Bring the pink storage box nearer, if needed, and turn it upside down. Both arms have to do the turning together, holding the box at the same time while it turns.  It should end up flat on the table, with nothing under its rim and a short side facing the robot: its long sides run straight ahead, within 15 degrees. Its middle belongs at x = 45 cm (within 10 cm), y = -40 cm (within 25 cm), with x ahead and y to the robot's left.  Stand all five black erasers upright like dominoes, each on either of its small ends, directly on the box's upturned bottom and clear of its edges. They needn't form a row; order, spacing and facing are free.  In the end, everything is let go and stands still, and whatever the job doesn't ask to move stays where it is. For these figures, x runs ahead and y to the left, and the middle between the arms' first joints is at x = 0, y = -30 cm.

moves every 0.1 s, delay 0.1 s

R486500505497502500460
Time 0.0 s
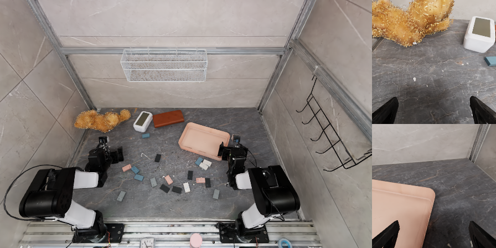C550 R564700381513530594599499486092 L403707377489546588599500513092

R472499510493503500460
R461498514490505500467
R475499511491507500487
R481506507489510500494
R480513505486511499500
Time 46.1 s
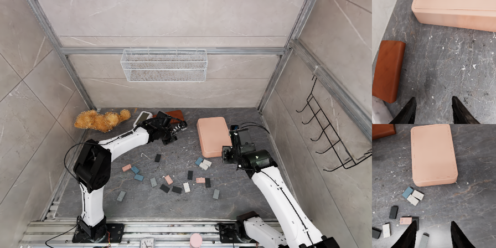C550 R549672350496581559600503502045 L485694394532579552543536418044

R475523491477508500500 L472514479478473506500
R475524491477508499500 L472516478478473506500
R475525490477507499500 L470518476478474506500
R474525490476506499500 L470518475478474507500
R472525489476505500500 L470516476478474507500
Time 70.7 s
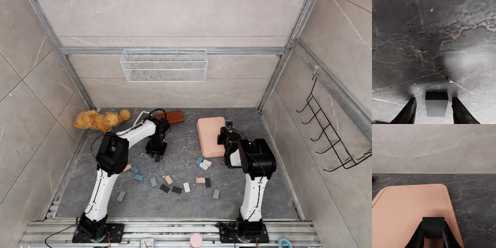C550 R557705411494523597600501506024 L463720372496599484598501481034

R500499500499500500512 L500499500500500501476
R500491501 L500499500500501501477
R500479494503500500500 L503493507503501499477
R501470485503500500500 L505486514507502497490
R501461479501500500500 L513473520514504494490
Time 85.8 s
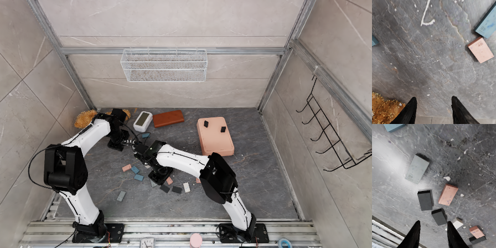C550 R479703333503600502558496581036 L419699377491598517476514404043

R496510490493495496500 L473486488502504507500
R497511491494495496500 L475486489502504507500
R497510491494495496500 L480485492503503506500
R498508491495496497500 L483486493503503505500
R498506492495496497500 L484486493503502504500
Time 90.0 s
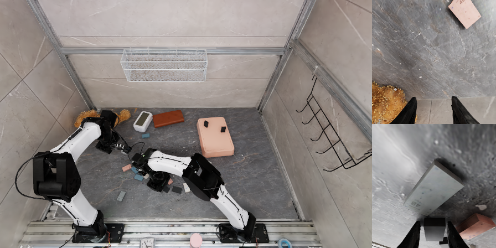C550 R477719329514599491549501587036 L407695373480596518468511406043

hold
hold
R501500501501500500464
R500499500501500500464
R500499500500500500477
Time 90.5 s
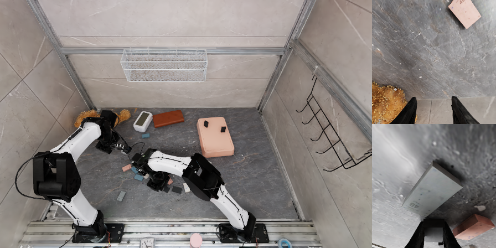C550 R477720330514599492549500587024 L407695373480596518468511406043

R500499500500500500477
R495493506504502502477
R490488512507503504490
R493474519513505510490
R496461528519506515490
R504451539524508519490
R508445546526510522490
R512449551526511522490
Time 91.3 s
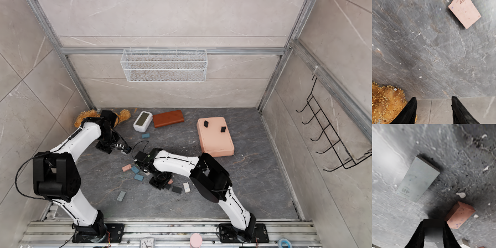C550 R479714334505600503552494585024 L407695373480596518468511406043

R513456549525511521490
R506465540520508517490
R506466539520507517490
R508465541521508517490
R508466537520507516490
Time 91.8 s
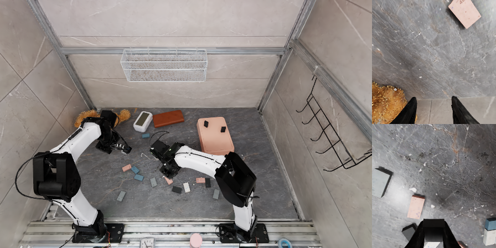C550 R488706346489596524563488577024 L407695373480596518468511406043

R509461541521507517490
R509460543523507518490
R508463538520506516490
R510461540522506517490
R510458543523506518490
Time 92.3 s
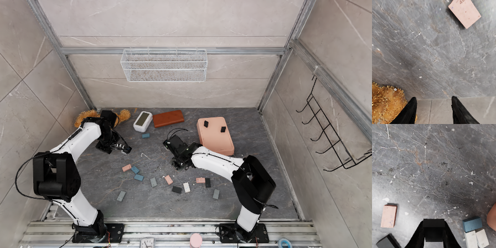C550 R496701357480589541572485568024 L407695373480596518468511406043

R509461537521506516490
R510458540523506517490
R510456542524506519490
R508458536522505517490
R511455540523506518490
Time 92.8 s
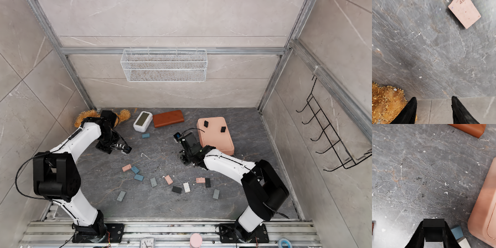C550 R504698368473577558579484558024 L407695373480596518468511406043

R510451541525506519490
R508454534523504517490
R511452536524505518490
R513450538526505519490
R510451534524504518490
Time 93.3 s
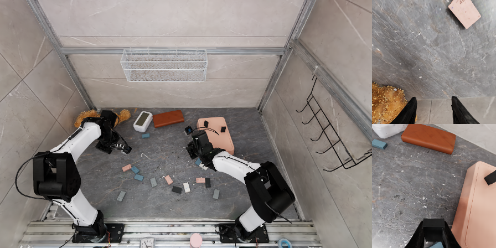C550 R512695379471563572586485548024 L407695373480596518468511406043

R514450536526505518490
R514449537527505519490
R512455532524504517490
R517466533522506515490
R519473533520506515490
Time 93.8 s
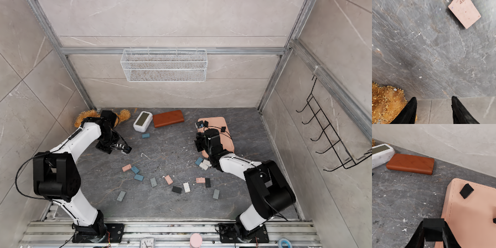C550 R521690390470543585592489537023 L407695373480596518468511406043

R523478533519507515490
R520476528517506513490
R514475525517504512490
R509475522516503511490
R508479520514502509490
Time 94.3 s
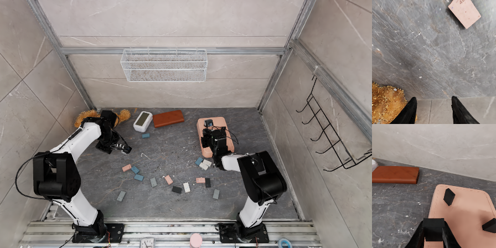C550 R530693399475531592596494528023 L407695373480596518468511406043

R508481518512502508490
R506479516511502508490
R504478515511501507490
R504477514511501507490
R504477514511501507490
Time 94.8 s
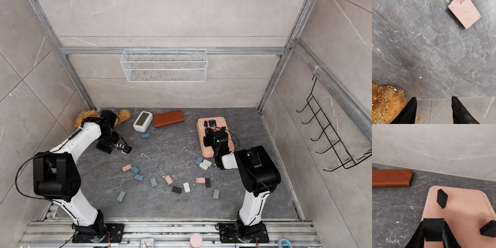C550 R534696402477528593597497525023 L407695373480596518468511406043

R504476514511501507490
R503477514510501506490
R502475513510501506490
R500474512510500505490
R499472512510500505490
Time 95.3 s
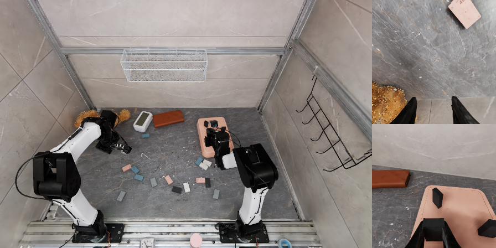C550 R536698404478526594597498523023 L407695373480596518468511406043

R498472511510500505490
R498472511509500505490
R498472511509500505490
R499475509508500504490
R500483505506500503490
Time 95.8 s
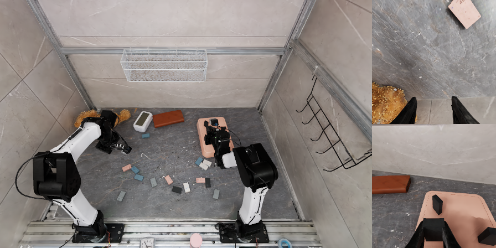C550 R535695406477521595597499523024 L407695373480596518468511406043

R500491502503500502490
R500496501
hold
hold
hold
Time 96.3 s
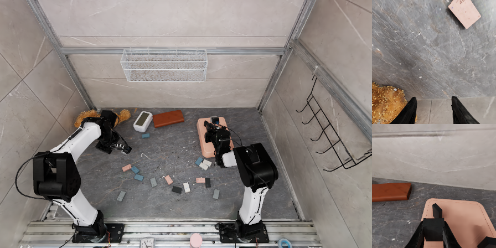C550 R535691407477517596597501523024 L407695373480596518468511406043

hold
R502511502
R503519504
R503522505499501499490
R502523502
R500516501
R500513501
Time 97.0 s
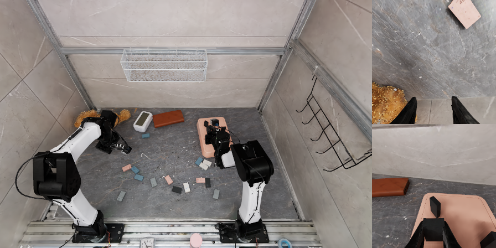C550 R536698408477518596597501523024 L407695373480596518468511406043

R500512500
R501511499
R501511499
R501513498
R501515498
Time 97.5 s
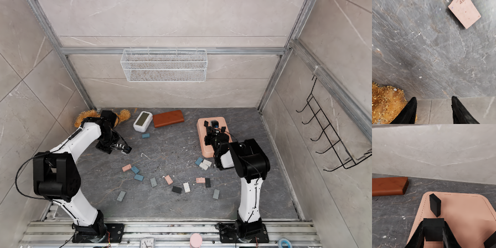C550 R536701409477517596597501523024 L407695373480596518468511406043

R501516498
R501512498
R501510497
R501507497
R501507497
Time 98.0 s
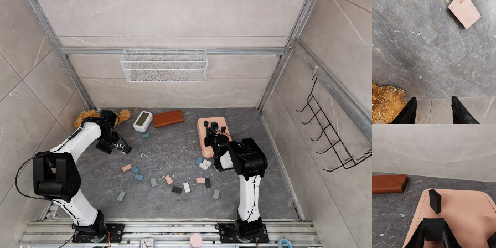C550 R536703409477516596597501523024 L407695373480596518468511406043

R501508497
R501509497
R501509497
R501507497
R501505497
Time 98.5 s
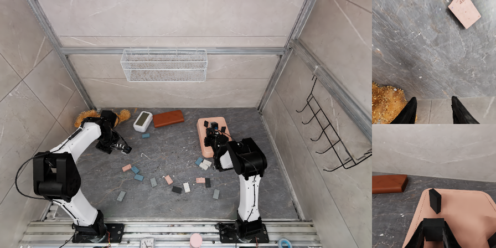C550 R536704409477516596597501523024 L407695373480596518468511406043

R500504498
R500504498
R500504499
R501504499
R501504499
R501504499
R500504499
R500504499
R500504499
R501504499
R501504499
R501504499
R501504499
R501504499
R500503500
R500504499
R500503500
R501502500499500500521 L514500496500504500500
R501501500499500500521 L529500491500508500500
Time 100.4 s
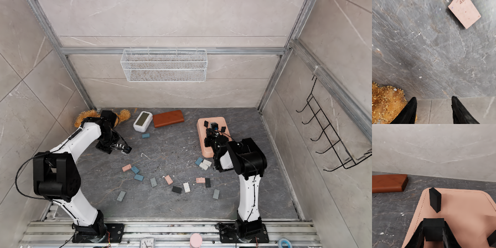C550 R536704408477516596597501523024 L407695372480596518468511406043

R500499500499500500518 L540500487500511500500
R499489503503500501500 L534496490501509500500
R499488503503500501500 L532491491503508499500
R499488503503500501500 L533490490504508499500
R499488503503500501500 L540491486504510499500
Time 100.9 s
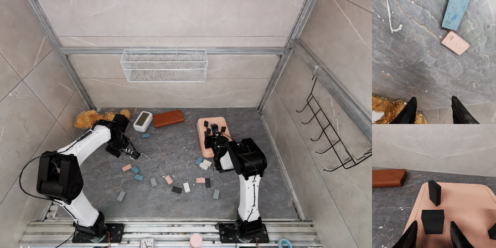C550 R536707407478520595597501523043 L420698369482597517455508411043

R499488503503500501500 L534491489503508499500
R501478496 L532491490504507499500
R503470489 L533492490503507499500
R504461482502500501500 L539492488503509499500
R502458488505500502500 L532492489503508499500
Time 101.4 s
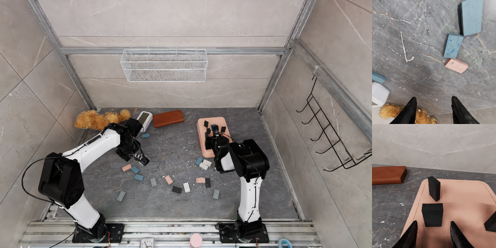C550 R537706404478524595597500522043 L435698364485597520443508418043

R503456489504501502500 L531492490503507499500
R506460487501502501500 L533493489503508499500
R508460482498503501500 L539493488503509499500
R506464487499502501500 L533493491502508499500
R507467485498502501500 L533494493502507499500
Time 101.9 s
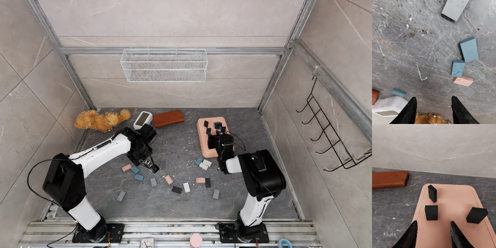C550 R540693398481526595598500520043 L450698359489597523431509428043

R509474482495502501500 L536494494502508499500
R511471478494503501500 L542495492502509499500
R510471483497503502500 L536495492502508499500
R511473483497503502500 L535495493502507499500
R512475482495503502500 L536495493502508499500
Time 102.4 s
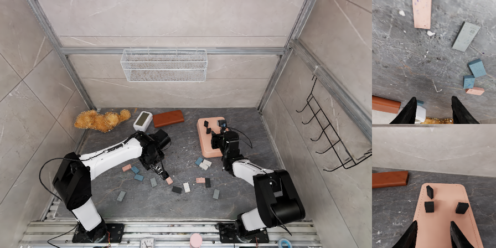C550 R543684390483533593598500518043 L465698354492597524422509438043

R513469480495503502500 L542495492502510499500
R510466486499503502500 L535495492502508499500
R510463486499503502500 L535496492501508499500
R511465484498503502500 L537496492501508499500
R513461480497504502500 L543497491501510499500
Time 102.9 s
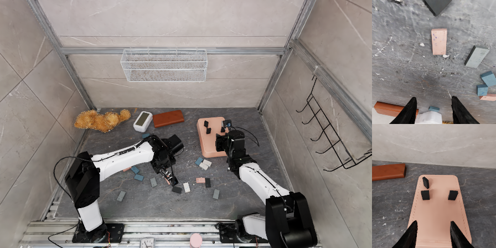C550 R548680381487543589599500515043 L478699351495597525414509449043

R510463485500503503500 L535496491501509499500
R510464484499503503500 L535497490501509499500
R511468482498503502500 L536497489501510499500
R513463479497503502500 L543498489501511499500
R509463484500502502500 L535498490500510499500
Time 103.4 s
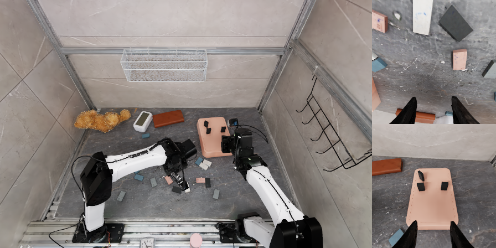C550 R553672373491551585599500510043 L493700347499597526409510460043

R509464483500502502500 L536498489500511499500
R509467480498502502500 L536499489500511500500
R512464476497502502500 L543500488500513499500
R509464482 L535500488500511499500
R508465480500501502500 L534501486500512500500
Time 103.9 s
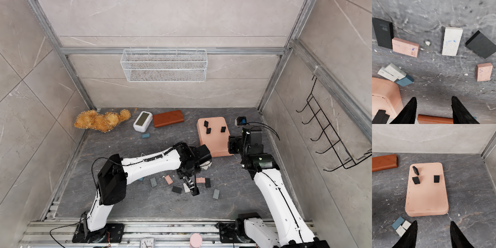C550 R558664365496558581600500505043 L508701343503596527404511473043

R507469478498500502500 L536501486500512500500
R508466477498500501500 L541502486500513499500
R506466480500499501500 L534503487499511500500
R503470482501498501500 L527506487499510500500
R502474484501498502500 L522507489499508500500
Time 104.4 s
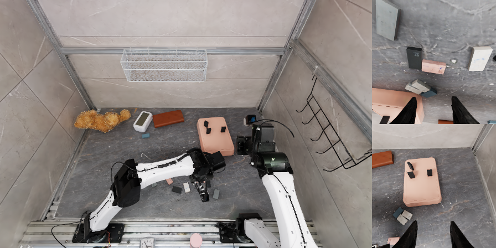C550 R564656357500564577600499501043 L522703339507596527402511486043

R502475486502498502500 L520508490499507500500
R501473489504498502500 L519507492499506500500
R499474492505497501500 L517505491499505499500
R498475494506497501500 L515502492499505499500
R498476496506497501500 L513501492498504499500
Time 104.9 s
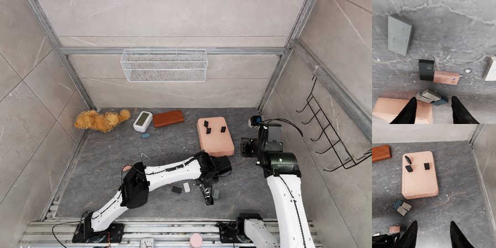C550 R566653351501569573600499499043 L528707337507596527401510492043

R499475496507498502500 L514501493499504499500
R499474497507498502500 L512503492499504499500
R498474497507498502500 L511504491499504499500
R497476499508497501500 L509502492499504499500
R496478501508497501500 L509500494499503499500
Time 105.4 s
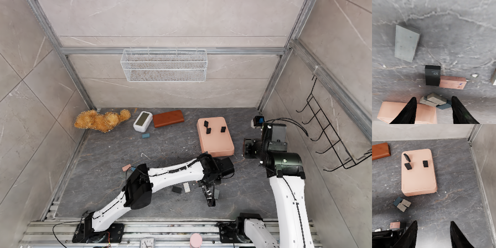C550 R567651348501570571600499499043 L531709336508596526401509495043

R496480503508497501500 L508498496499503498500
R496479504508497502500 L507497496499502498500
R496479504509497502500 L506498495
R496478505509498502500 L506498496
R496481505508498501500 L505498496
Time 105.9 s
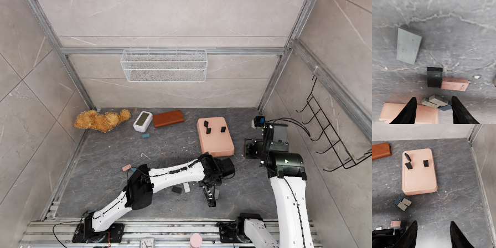C550 R567650348500570571600500500043 L532709336508596526401510496043

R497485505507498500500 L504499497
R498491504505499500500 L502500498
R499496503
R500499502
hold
